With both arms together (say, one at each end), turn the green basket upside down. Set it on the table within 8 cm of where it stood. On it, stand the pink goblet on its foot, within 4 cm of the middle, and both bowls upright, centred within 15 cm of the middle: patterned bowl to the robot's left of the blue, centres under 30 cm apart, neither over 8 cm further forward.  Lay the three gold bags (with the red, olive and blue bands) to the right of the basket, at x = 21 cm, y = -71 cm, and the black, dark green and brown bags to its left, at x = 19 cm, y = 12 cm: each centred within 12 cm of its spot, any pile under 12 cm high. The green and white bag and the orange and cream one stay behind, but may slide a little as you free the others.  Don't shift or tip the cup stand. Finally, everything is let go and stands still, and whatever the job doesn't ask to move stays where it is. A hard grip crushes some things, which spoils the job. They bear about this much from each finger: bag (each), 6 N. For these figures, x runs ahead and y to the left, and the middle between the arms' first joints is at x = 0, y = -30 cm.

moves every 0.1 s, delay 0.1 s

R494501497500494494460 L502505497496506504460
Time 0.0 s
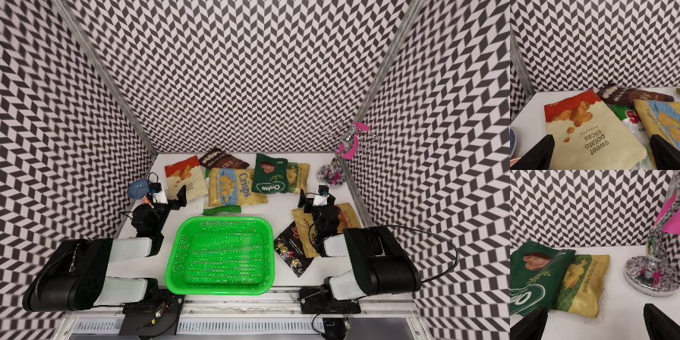C550 R563665357503512599600500497090 L414656359509506599600500491090

R487502494500488488460 L503510493492513507460
R479503488501480480474 L506515487487522510472
R474501485502474474494 L510516482483529510492
R469497483506470471500 L517519477480534506495
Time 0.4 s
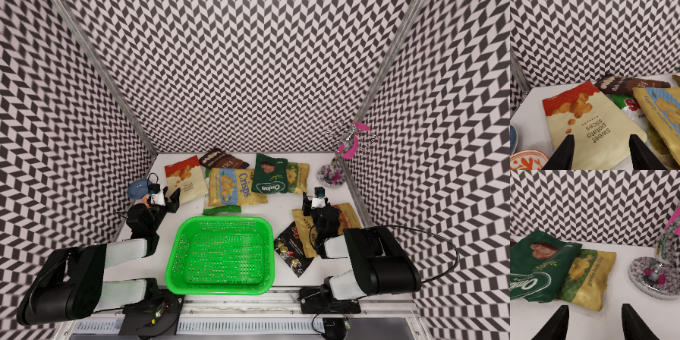C550 R559668355494515599599489508047 L412659357517515597598504482050

R465495482509467470500 L521522471477537502500
R463499480510466470500 L522526463474536494500
R463499478512465470500 L522526456471535487500
R463497476515465471500 L522521452471529480500
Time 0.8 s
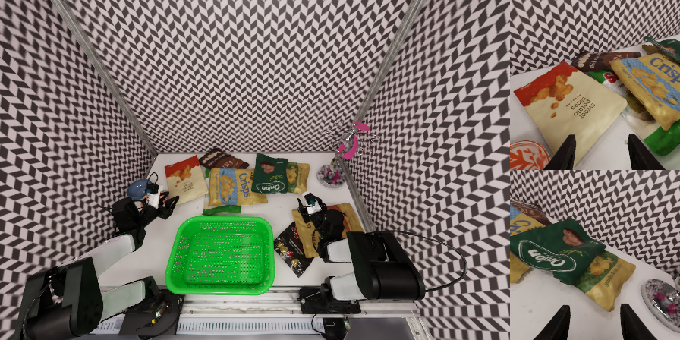C550 R551668350469516594586463535046 L413664351542535584590499456048

R464497473517464472500 L521516449471525475500
R465499470518464473500 L520515448469518471500
R465500468520464474500 L518511449469513469500
R465502465521464476500 L517505451469508468500
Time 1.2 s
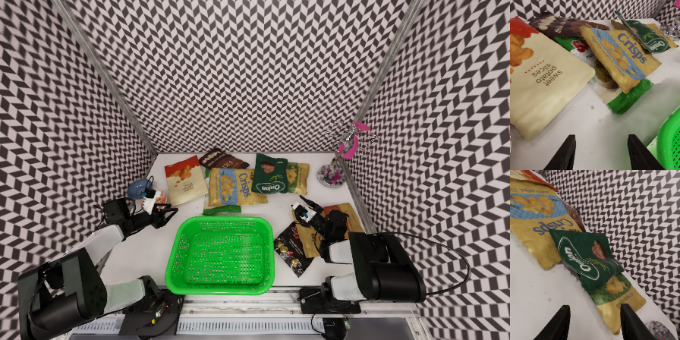C550 R542668344444515581558437551046 L414671339563547562577468445048

R467503463522464478500 L516500453470504468500
R469505461524465480500 L515495455469502469500
R470506459525465482500 L514492457469500470500
R471508455526464485500 L513489458468500471500
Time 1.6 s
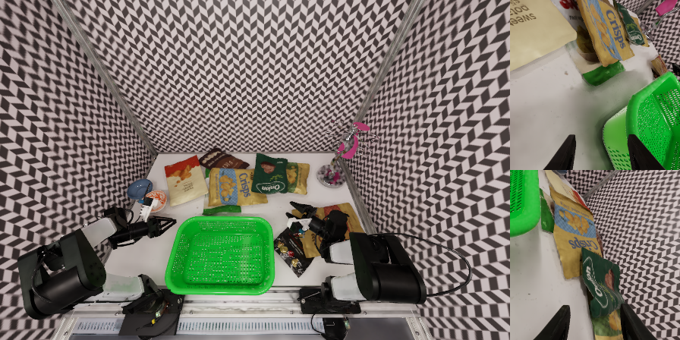C550 R533668336423514562524416549046 L415675327576547545564435460048

R472511452525464488500 L512488459468500471500
R472518444524462492500 L510486458467503472500
R473522438522460496500 L509486456466506473500
R480517451515470499500 L508484467476506480500
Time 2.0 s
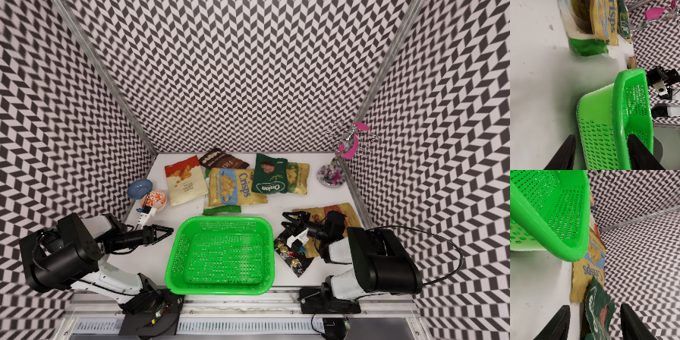C550 R525671324408513537499405530046 L416676316586540531546412485048

R488507467510480501500 L508483478485504486500
R495501481505489502500 L507482488493503492500
R497501487501493502500 L505484493495501493500
R497501490499495502500 L504486496495500494500
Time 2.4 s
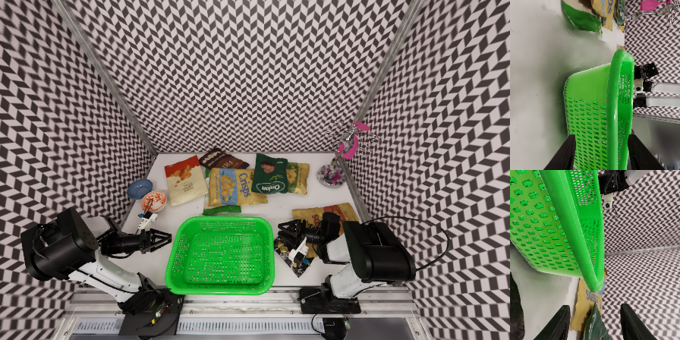C550 R522674316403511522493402518046 L417676310591535523537407495048

R498501492498496501500 L503486497496499494500
R498501494497497501500 L503488497496499495500
R499500496 L502490497496499495500
R499499498 L502492498497499496500
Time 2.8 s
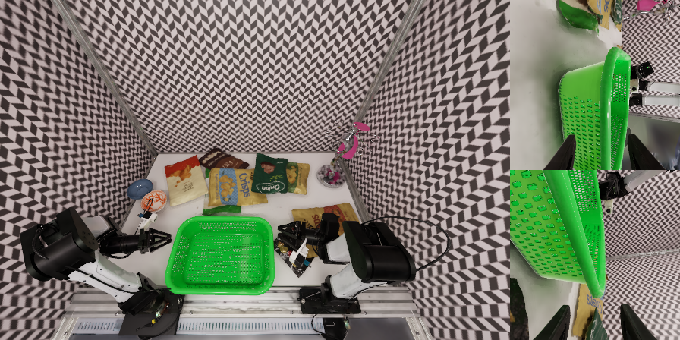C550 R521674314402510519493402518046 L418674310592534522535407497048

L501495499
L501498500
hold
hold
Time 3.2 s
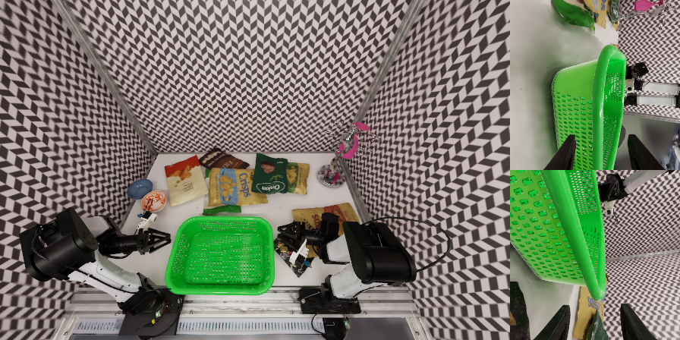C550 R521674314402510517493402519046 L418672309593532521532405499048

hold
hold
R494500502 L505502503
R490501503 L510504504
R488502504 L513505504
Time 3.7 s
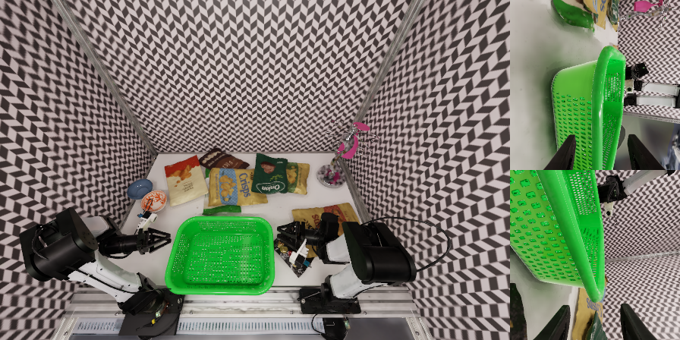C550 R520674313402510516493402519046 L418672309593531521532405500048

R493501506501504499500 L511505503
R495499508502505499500 L508504504
R495500508501505500500 L507505504
R493502507500504500500 L509505504
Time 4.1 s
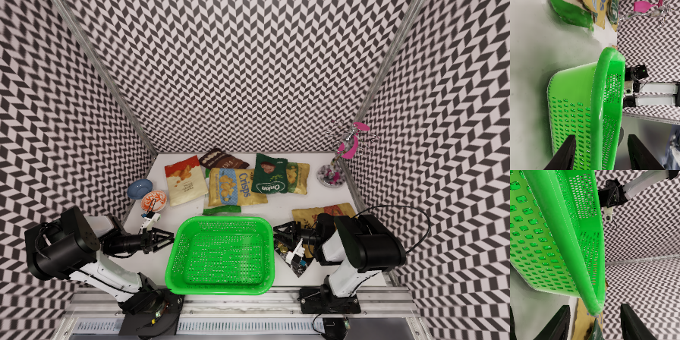C550 R517674314402509514493402518046 L421673310593530521531405500048

R493503506500504500500 L510505504
R493500507501504499500 L510505504
R496500507501504499500 L507504503
R499501507501505499500 L504503503
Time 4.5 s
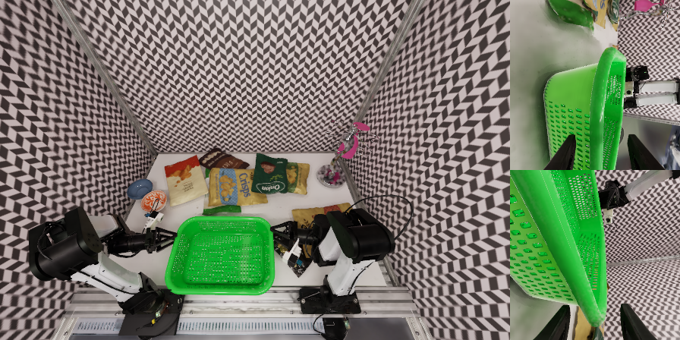C550 R514674314401510514493402519046 L424674310593531521531405500048

R501500507501505500500 L502503503
R501500506501504500500 L502502502
R501501505500503500500 L502502501
R501502504500503499500 L502502501
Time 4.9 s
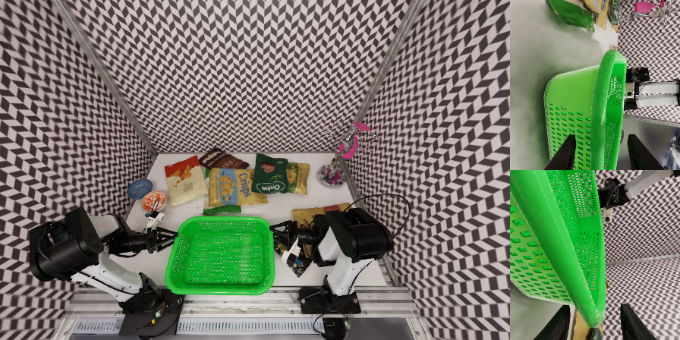C550 R514674315402509515494402518046 L424674311593531522531405501048

R501502503 L502501501
R501502502
hold
hold
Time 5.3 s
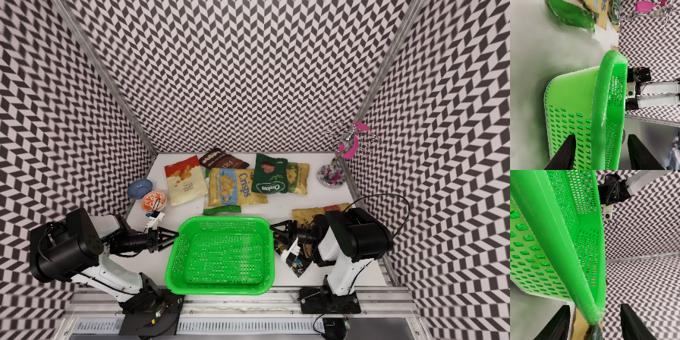C550 R514674316402510518493402518046 L425674311592531522532405500048

hold
hold
R500500499500500500495 L500500499500500500495
R500500500500500500495 L500500499500500500507
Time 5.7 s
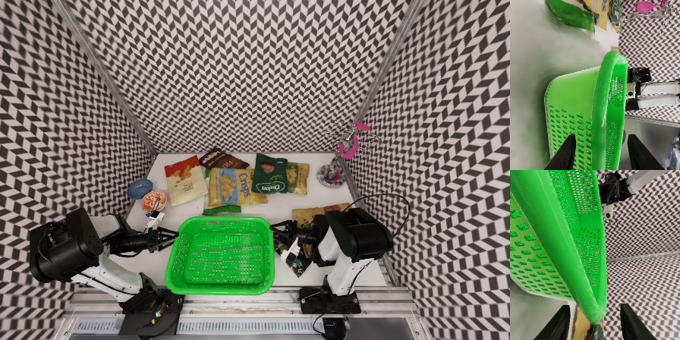C550 R514675316402510518493402519045 L425675311592531522532405500048

R500499500500500500494
R500499500501500500494 L500500500500500501507
R500499500501500500494
R500499500501500500494
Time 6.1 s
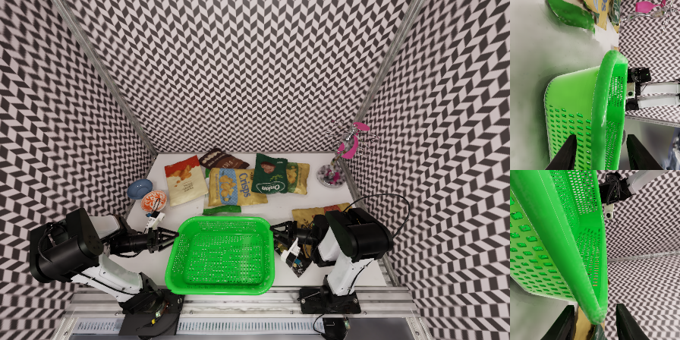C550 R514675315402510518493402519037 L425675311592531522532405500046

R500499500501500500494
R500499500501500500494
R500499500500500500494
R500499500500500500494
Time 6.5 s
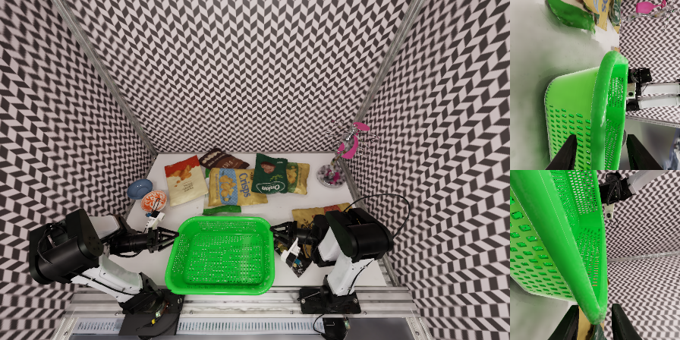C550 R514675315402510518493402519028 L425674311592532522533406500046

R500500500500500500494
R500501500500500500494
R500501500499500500494
R500501500499500500494
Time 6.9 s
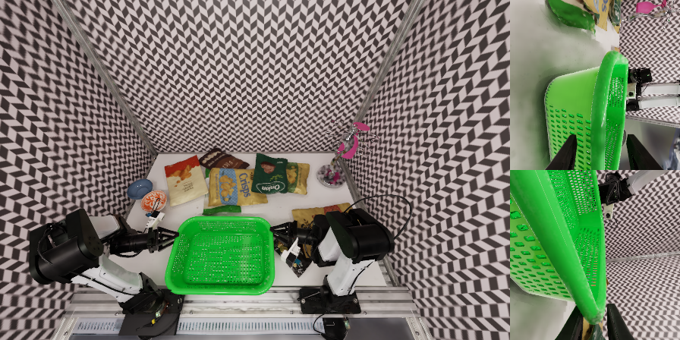C550 R514674315402510518493402518020 L425674311592532522533406500046

R500501500500500500494
R500500500500500500494
R500500500500500500495
R500500500500500500495
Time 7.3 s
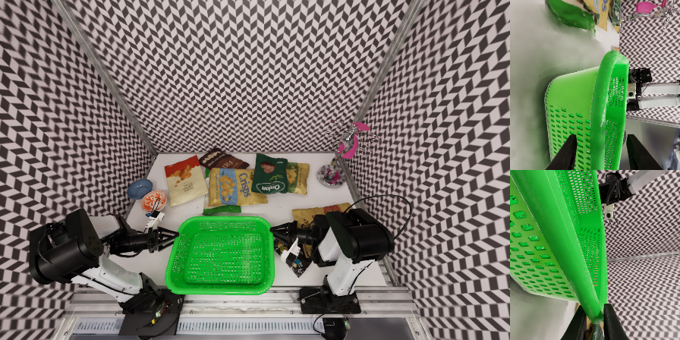C550 R514674315402510518493402518014 L425674311592532522533406500046

R500500500499500501495
R500501500498500501495
R500501499498500501495
R500501499497499500495
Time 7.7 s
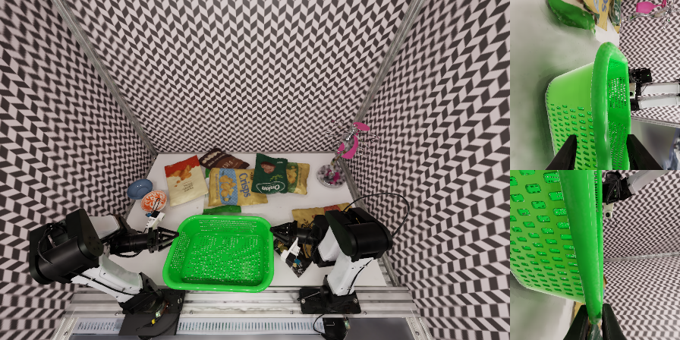C550 R514674316402510519493402516011 L425674311592532522533406500046

R500501499497499500507
R500501498
R500502499
R500501499
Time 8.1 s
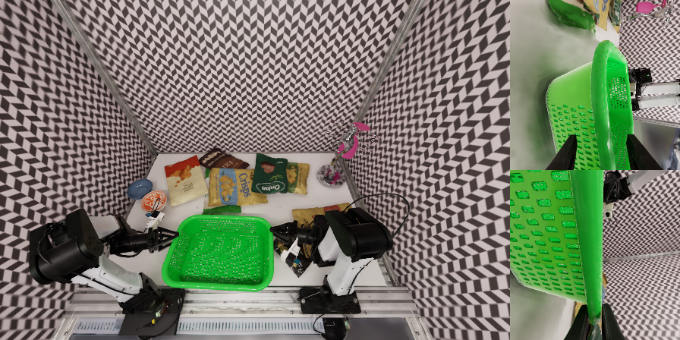C550 R514674316402510519493402517010 L425674311592532522533406500046

hold
R498496504494499502500 L499494502493498498500
R497491509488499504500 L497488504485496496500
R496489512484500505500 L496484506479494495500
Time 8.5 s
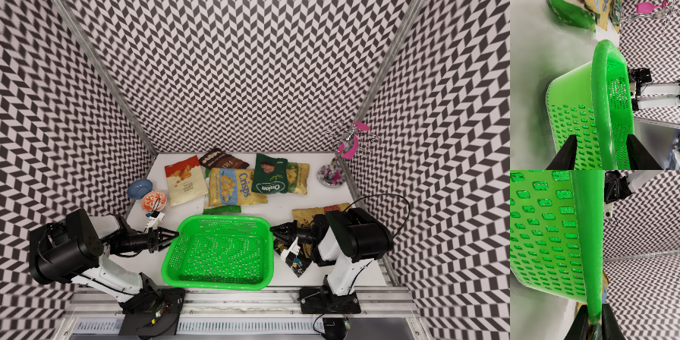C550 R514674316402510518494403521010 L425674311592532522532405503046

R495487513482501506500 L495481508475493495500
R495488512481502505500 L496483506473493494500
R495489512481502505500 L497485505471493493500
R495492511480503504500 L497489505470493493500
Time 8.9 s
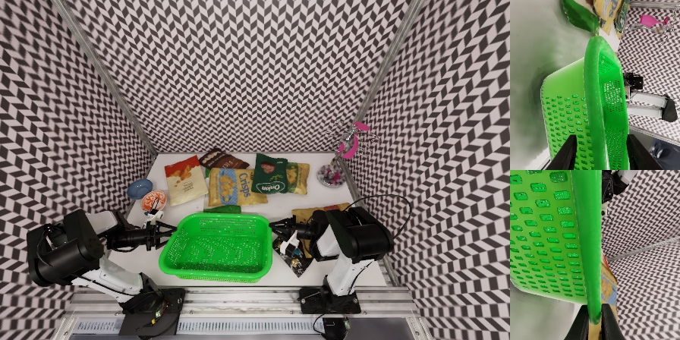C550 R513672320402508517499408540010 L423670314592533521528407524046

R495496510479504503500 L498491505470493493500
R496499508478504503500 L498495504469493493500
R496500507479505502500 L497498504468493493500
R497502506479505502500 L497501503468493493500
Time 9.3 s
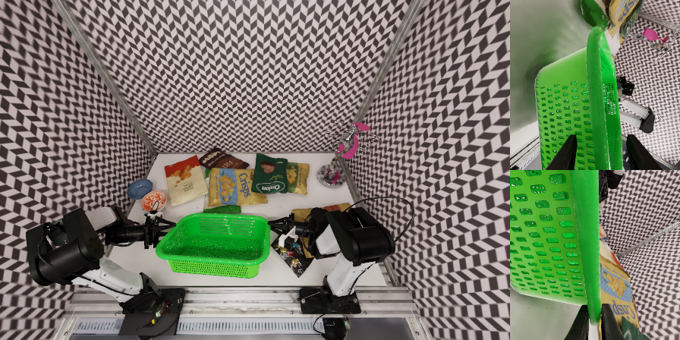C550 R512673321402509517503420561010 L423668315592534519521415549046

R496503505479505502500 L497502503469493493500
R497503504479505501500 L497503502469493493500
R496504503479505501500 L497503501469493494500
R497504501478505501500 L497503500469493495500
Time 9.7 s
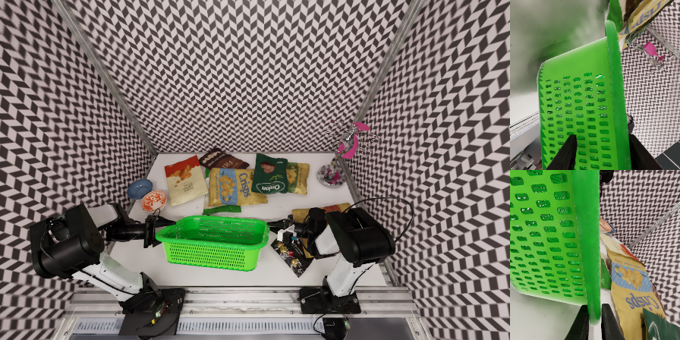C550 R511675321402512517506437578010 L422669317593533516513431571046

R497505501477506501500 L497504499469494496500
R498505500476507500500 L497506497468494496500
R498505499475507500500 L497506495468494496500
R498505497475508499500 L497506493468493496500
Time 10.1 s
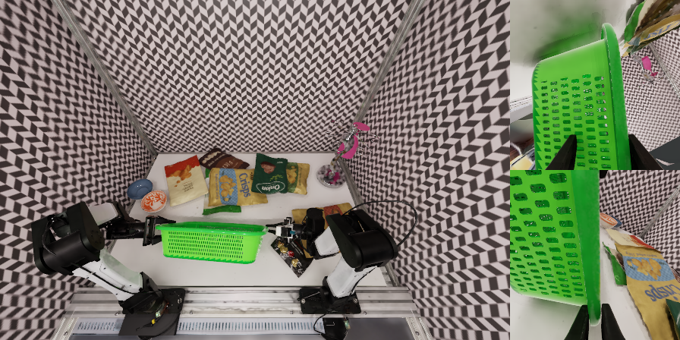C550 R510677319402515516509459591010 L421670317593534514505451587046

R498506496475508499500 L497505492468493497500
R497507494473507499500 L497505491467492497500
R497510492470507498500 L497506490466492497500
R497510491470507498500 L498506488465492497500
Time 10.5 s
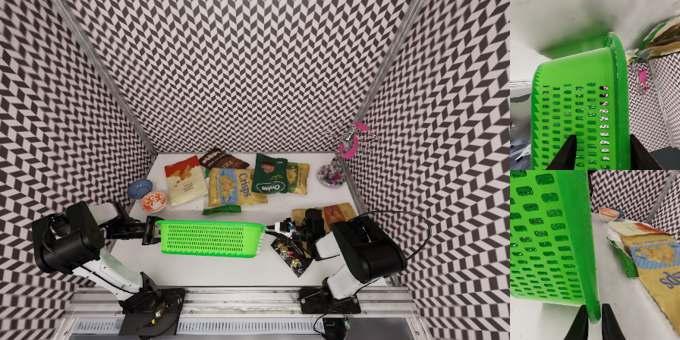C550 R509677317403518517513480597011 L421671316593536512498474596046

R498510490470508498500 L498507487465492497500
R498510490471508497500 L498507486465492497500
R498510491471508497500 L498507485465492498500
R499508491473508497500 L498507483465492498500
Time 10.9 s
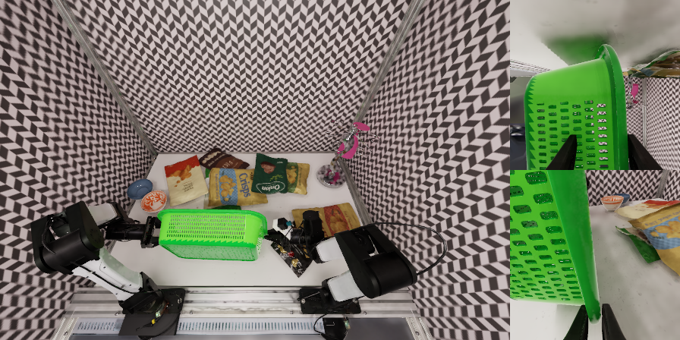C550 R508679312404524514517509598011 L420672315592538509490500600046

R499507491473508497500 L499506482465492498500
R499505491474509496500 L499505482465492499500
R499504492475509496500 L498504482466492499500
R499503491476509495500 L498504482466492500500
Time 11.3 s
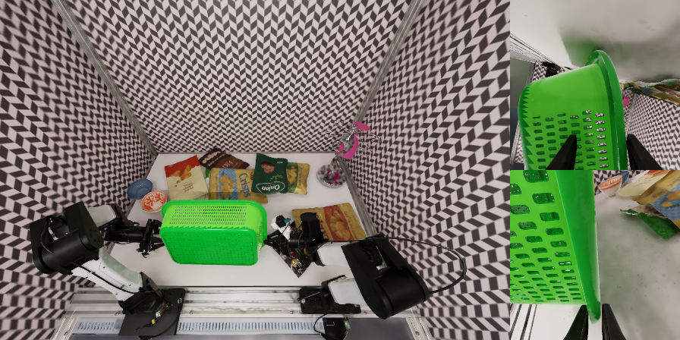C550 R508680308405529511522537590011 L419674312591541505482527595046

R499504492477509494500 L499503481466492500500
R499506494478510492500 L500504481466493501500
R499508496478511491500 L500505480467493501500
R499509498479512490500 L501506480468493501500
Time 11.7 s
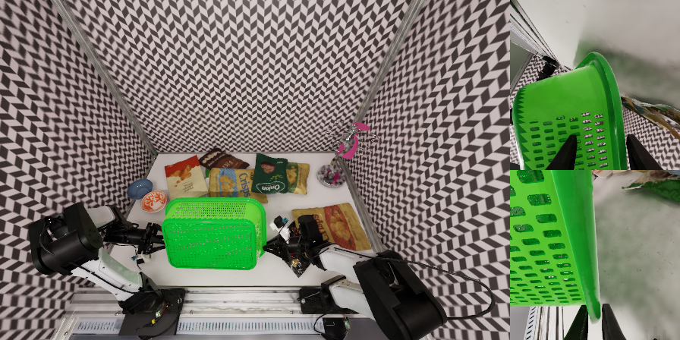C550 R507681301407536506528560575011 L418676309589545501475549584046

R499509501480512489500 L501508480469494501500
R499508504482513488500 L501509481469494501500
R498508506484513488500 L501509481469495501500
R499508507485513486500 L501510480470495502500
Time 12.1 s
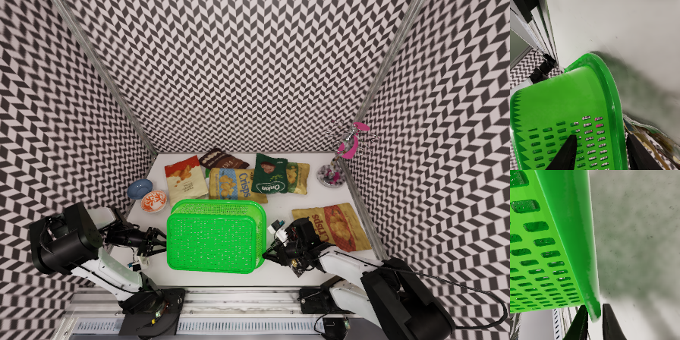C550 R506684295410544500537576554012 L417680306587549495467564569046

R499508508485513486500 L501509480470496502500
R499508510486513485507 L501510480472496503500
R500509510486513484500 L501510480473497503500
R500512511486512483500 L502511481475498504500
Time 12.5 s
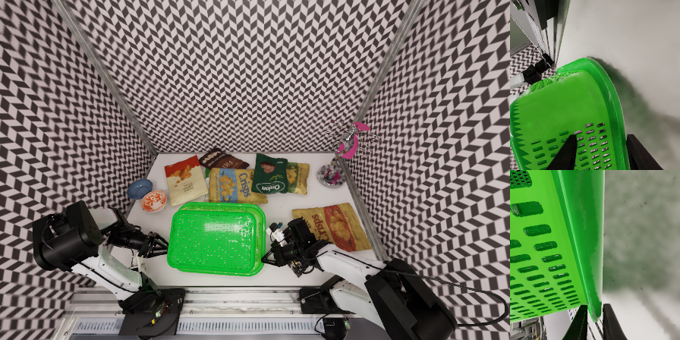C550 R506686292416554494550581531013 L416684303585552489461575554046

R500514510486511483500 L502512482477500504500
R500514509488510483500 L501513484480501504500
R500514509491509484500 L500513487483501504500
R500512510495507486500 L499511489487501504500
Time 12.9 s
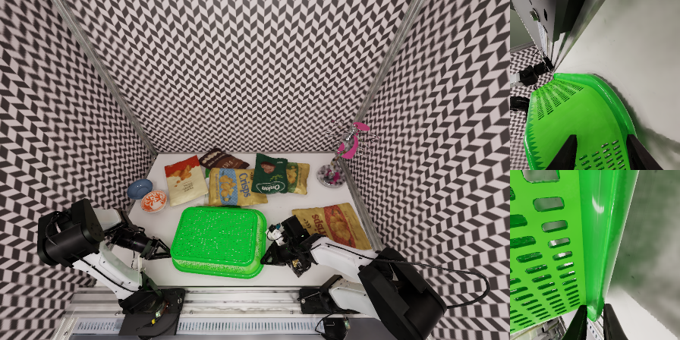C550 R505690290424563487563577507013 L416688300582554480457581541046

R500510510494507486500 L499509489487502505500
R500508509493507485500 L498508489487503505500
R500506510496506488500 L499506490488502504500
R500507509495505487500 L499506490489502504500
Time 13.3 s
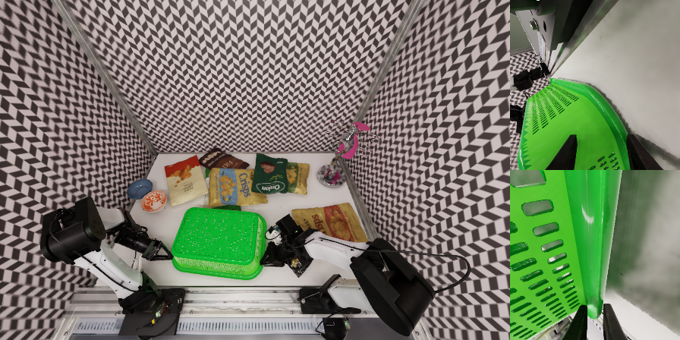C550 R505692290431570481572569493013 L416691298578556474453581536046

R501509508493506486500 L499506491489503504500
R500509508494505486500 L499506491489503503500
R501507508498504490500 L499505492491503502500
R500504508502502494500 L498505493493502502500
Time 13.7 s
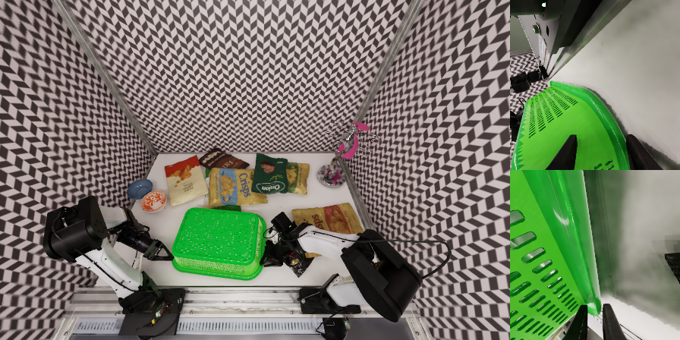C550 R505694290439575476579559482012 L416692297577557471452582532046

R499502509504500497500 L498505493494502502500
R497501509505499499507 L498505494495502502500
R496500511507498500500 L498505494495502502500
R496500511507498501507 L498505494495502502500
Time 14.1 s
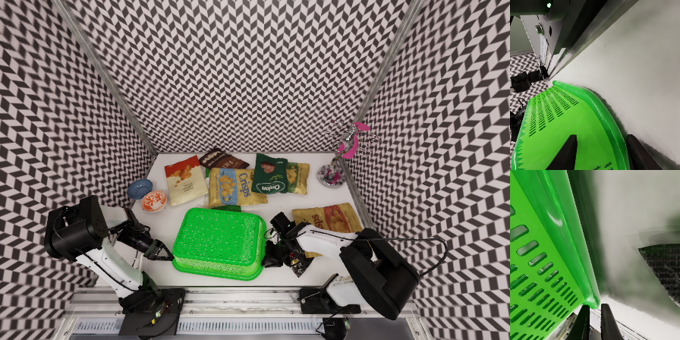C550 R506694289441577475581555478008 L416692297577556469452582530046

R500500500500500500500 L500500500500500500500
R500500500500500500500 L500500500
R500500500500500500507
hold
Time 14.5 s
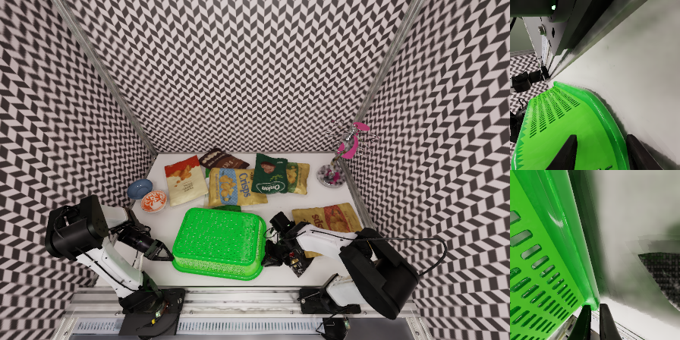C550 R506694290442578476581554478006 L417692297577556468452583529046

hold
R499499500500500501507
hold
hold
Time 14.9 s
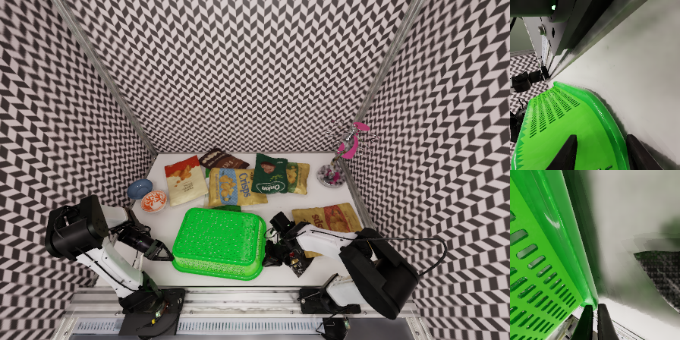C550 R507695289442578476582553478003 L417692297577556468452583529046

R498499501500500501507
R498499501
R498499501
R498499501500500501507
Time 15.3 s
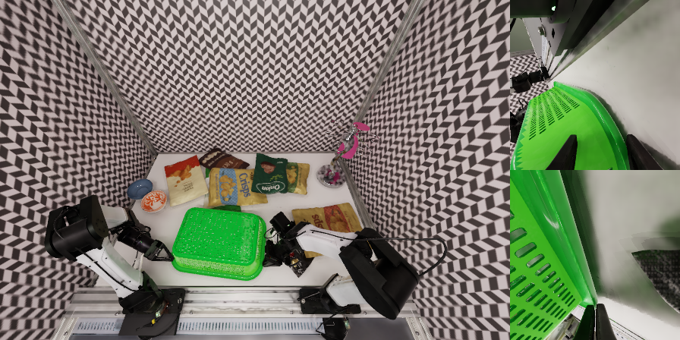C550 R507695289443578475582553478000 L417692297577556468452582530046

R498499501
R498499501 L496498500499500500514
R498499501 L492496500
R498499501 L486493500
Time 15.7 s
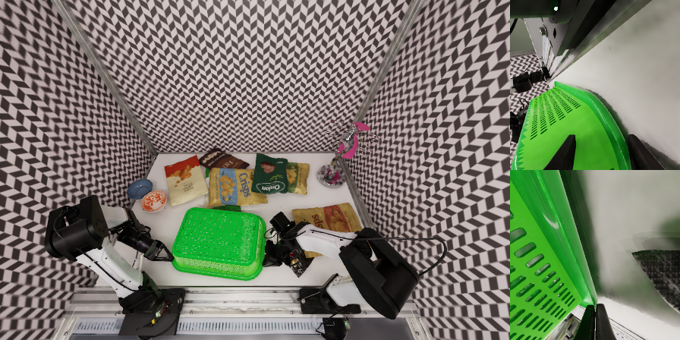C550 R507695289442578475582553478000 L417691296577555468453583529052

L478493502501501502493
L475483506502502501493
L476473508501503500494
L488468520506511500500
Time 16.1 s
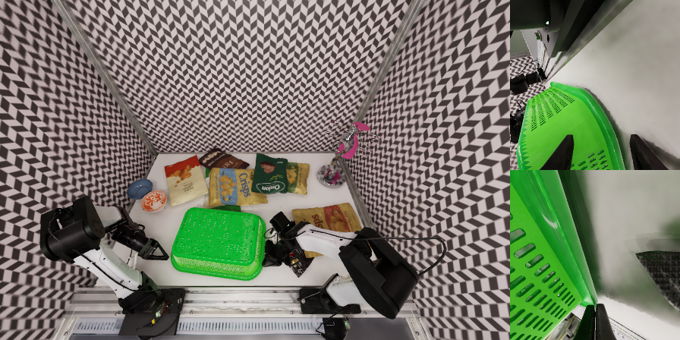C550 R506694289442578475581554478000 L411691298575559470450580533052

L500467531511517500500
L509470539517524502500
L514473543520527503500
L515475543521527504500
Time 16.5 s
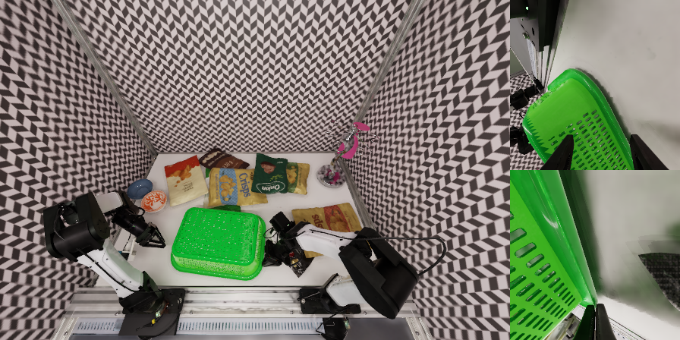C550 R506694290442578475581554478000 L408685311564570467454569557052

L514477542521527506500
L513479541522528508500
L512481541522529509500
L511482543523530511500
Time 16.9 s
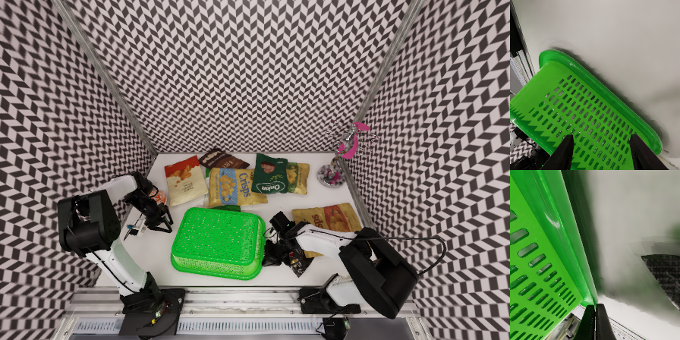C550 R506694290442578476581554478000 L413680325548582469472548583052

L510484546524530513500
L512485549524530516500
L513487552524529518500
L522489556523524522500
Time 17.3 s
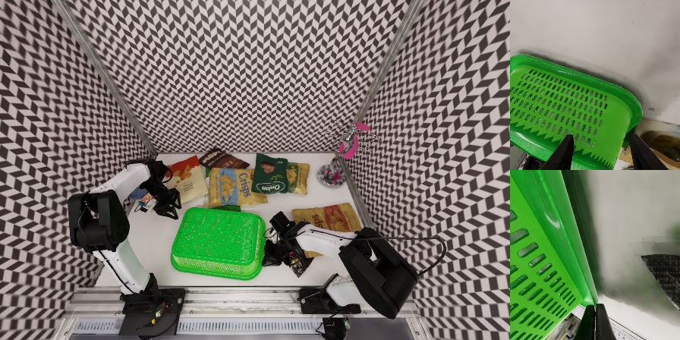C550 R506694290442578476581554478000 L419675339528593479497523597052

L530493559522520524500
L536506543515510520500
L538517528509501514500
L531526512504495509500
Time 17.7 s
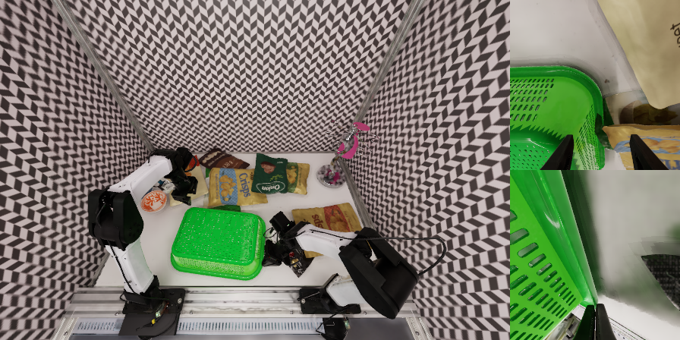C550 R506694290442578476581554478000 L432673353507600495520503598052

L528530507503494505500
L514525498502493503500
L503519492501493502500
L494510490502492501500
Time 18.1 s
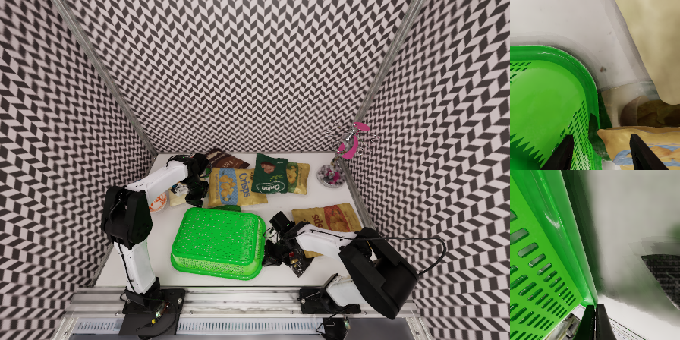C550 R506694290442578476581554478000 L440681352501600496517503598052

L490500490503491500500
L488493489503491500500
L488491488503491500500
L486494487502490500500
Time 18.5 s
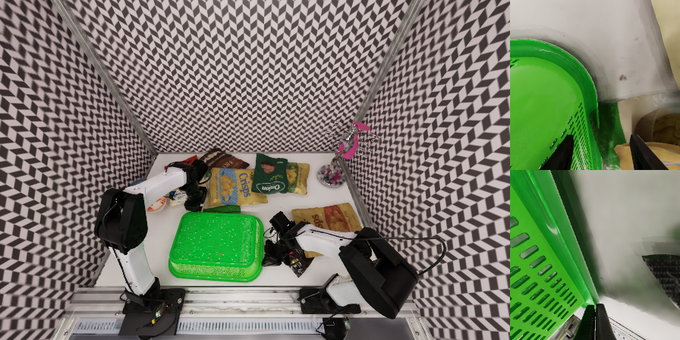C550 R506694290442577476581554478000 L438684347501600496512504599052

L485495488502490500500
L489494494502492500500
L493495499502494500500
L497495502502496500500
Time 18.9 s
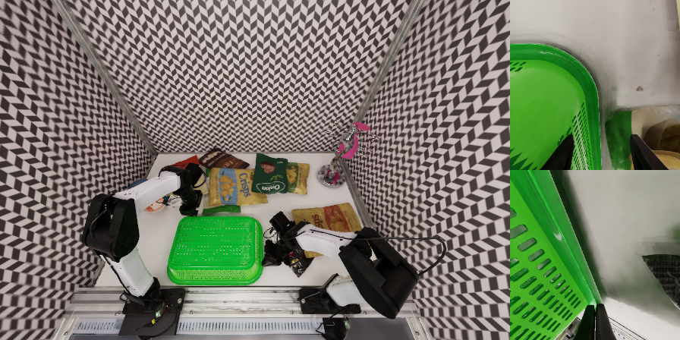C550 R506694290442577476581554478000 L435683342501600497506503600052

L497496502502497500500
L497496502502497500500
L497495502502497500500
L497496503502497500500
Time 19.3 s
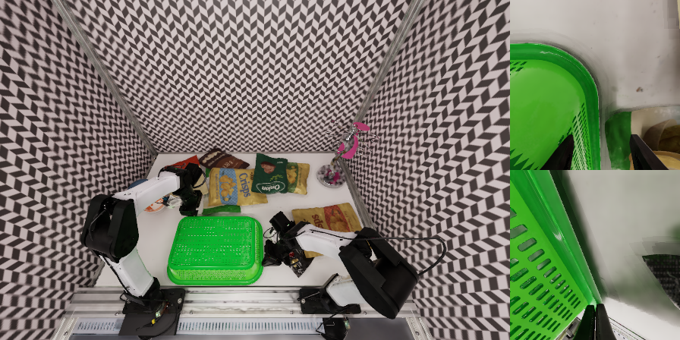C550 R506694290442577476581554478000 L434683342501600497504503600052

L498497502
L499499502
hold
hold
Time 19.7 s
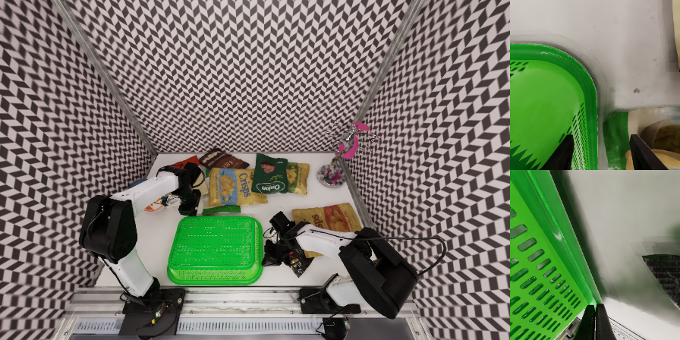C550 R506694290442577476581554478000 L434682343501600498502502600052

R503495500500500500514 L497488505500500500484
R505489500500500500506 L494477510500500500484
R512480502 L480473516500497501490
R518473505 L466478517499493503500
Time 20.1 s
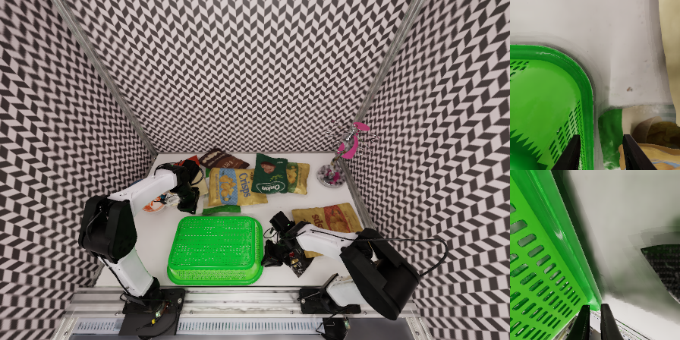C550 R506693289442578475581554478006 L433678346501600501500499600039

R532472511503501498500 L451490512497489504500
R544475511503500494500 L444499510495488505500
R559482514507499489500 L443506510495487505500
R570487518511497484500 L443507512496487504500
